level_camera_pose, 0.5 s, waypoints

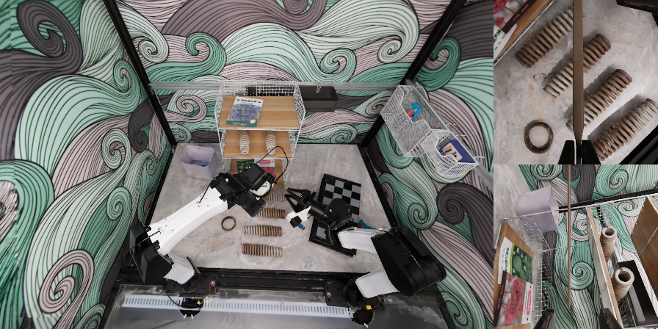R 152 701 398, -82 -3 57, 13 -98 13, 35. L 19 681 342, 29 92 27, 67 1 -74, 6. Camera 897, -2 79 62, 100 2 0
R538675350418497557513402513035 L505670336529592527567501426006

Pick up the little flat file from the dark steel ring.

R526677356417495556515402514034 L505670336529592527567501426000
